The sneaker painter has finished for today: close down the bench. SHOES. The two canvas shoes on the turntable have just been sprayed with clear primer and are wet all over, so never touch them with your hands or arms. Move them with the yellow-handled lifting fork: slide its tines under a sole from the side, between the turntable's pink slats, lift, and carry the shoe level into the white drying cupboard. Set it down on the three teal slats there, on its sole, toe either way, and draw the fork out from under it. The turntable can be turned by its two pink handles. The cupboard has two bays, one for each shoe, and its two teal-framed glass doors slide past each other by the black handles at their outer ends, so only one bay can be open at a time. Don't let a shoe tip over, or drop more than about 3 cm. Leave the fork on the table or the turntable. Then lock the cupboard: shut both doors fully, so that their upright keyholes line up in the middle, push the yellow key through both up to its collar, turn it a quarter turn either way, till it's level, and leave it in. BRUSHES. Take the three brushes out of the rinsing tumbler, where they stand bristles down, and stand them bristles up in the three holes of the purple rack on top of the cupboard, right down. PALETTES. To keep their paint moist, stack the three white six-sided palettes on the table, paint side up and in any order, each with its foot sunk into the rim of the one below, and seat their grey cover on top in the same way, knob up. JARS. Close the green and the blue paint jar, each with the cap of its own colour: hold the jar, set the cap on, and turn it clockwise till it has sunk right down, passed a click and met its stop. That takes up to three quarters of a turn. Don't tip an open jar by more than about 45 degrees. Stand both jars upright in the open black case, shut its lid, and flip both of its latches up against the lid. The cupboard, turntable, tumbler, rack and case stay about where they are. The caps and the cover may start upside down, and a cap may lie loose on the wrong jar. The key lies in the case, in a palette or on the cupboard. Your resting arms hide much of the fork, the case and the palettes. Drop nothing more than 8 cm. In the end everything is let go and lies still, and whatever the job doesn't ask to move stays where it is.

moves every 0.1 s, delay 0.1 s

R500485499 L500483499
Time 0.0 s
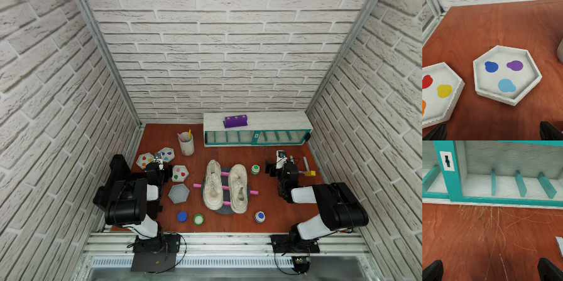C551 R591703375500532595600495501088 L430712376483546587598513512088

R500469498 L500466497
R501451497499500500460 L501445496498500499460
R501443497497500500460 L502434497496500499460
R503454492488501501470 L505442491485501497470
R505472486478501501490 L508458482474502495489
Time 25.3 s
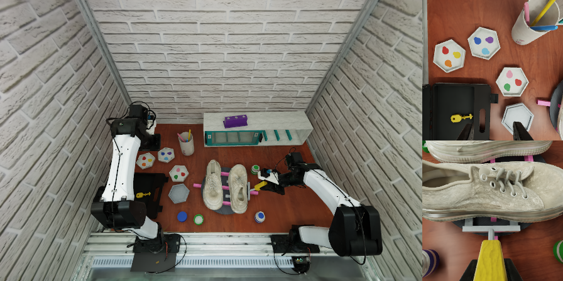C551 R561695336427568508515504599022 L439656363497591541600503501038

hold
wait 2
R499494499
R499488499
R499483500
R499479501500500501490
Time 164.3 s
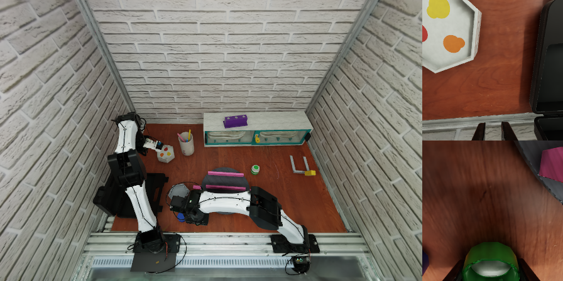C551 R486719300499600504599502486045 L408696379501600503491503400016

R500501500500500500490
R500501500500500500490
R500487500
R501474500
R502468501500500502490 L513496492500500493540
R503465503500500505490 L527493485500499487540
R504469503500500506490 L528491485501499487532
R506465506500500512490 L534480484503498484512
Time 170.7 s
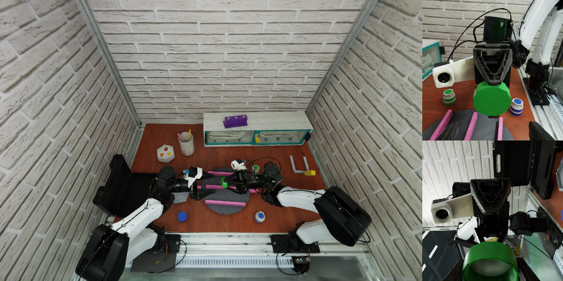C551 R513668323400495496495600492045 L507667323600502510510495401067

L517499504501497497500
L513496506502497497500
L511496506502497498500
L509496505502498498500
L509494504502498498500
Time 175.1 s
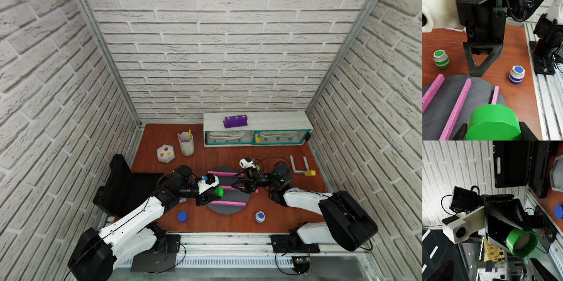C551 R523668325400495497495600492068 L511681317590541513517495402044

R501501498 L482530488495498528490
L481529488496498528490
L481529489496497528490
L481530489496497528490
L481529489496497528490
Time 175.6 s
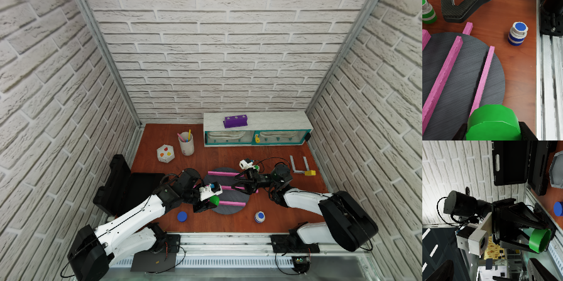C551 R523669324400495496496600491068 L505692311572569511519496402044

L481527490496496528490
L481526491496496527490
L480525491496495527490
L480525491496495527490
L480523491496494527490
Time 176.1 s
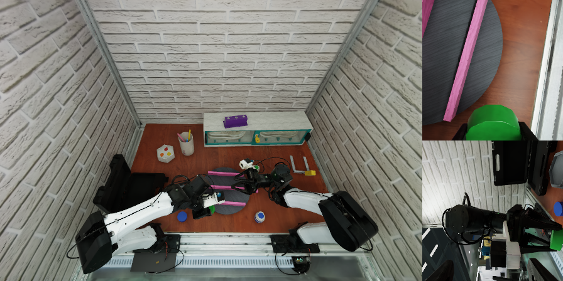C551 R523669324400495496496600491068 L498703306545589508520498402044

L485515495498495519490
L485513496498495518490
L486512495498495517490
L488513494498496517490
L490509495498496513490
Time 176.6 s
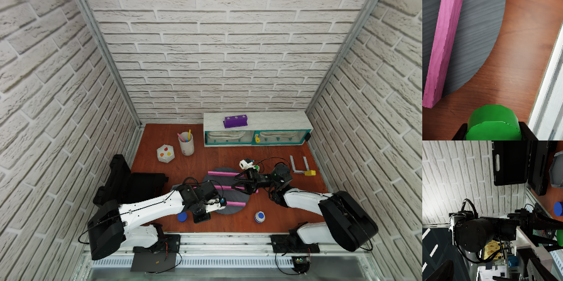C551 R523669324400495496496600491068 L493710303522597506522501403044

L491506497499496511490
L492505498499497510490
L493506497498497510490
L492507496498497511490
L492507495498497511490
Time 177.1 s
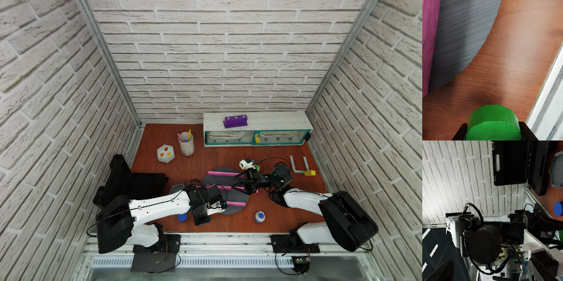C551 R523669324400495496496600491068 L490713301511599505524502403044

L492506495498498511490
L493504497498498508490
L494501498499498506490
L495500499499498504490
L496499499499498504490
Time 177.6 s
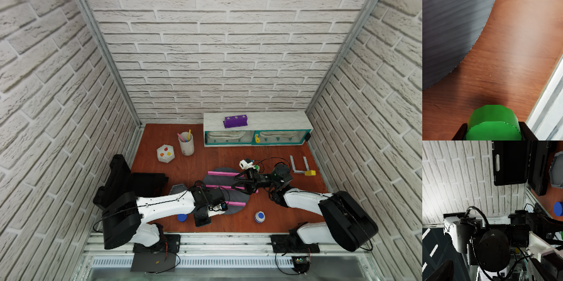C551 R523669324400495496496600492068 L489715300504600504524503403044

L496499499499498504490
L496499499499498504490
L497500499499499503490
L497501499
L498501499
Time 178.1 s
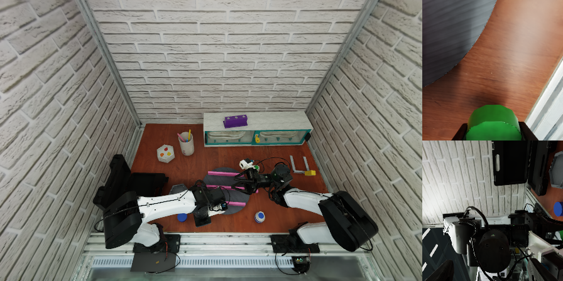C551 R523669324400495496496600492068 L488715300502600503526503403044

hold
hold
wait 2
R511502503501503493500 L501510500
R522503505503506487500 L501520500
R532504507504508481500 L500524500
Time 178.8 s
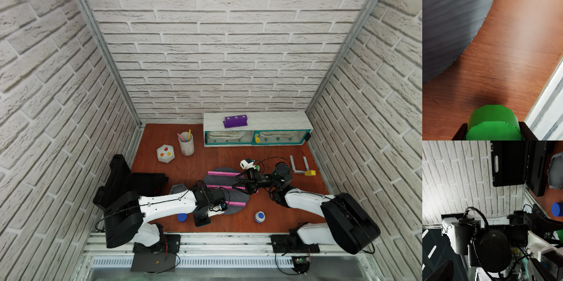C551 R525668325400498499498600494068 L488716300500600503526502403044

R534509507502507477500 L499525500
R536522505497507473500 L501516501
R541527502494507470500 L502510501
R546524499496508468500 L501506501
R549519496499508468500 L499505500
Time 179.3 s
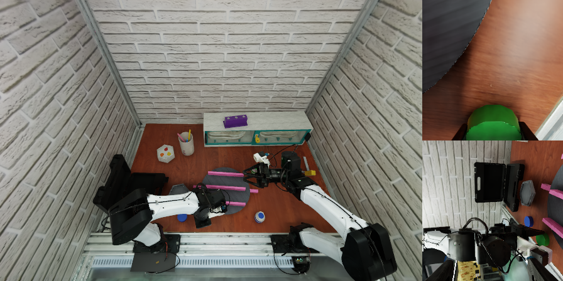C551 R536667332403519513519598503068 L488721300500600502526502403044

R550518493499508468500 L497505499
R547519490498506469500 L496505499
R541519488497505471500 L497504499500500500524
R539516491498505472500 L496504498500500501524
R540512496499506473500 L497489499500500501517
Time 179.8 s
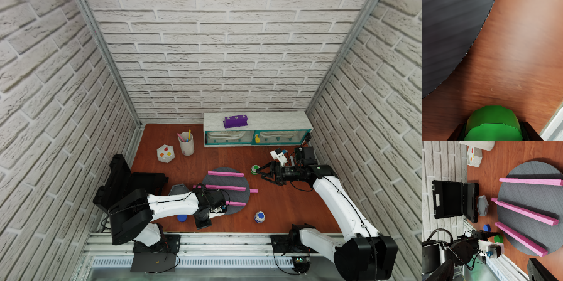C551 R555671335419551529554584503068 L488722300501600503526502403058

R541509498500506474500 L501472501
R541507500501507474500 L503464502
R541506500501507474500 L508460505502499498500
R541505501501507474500 L514466510502497497500
R542504503501508475500 L519471515502495497500
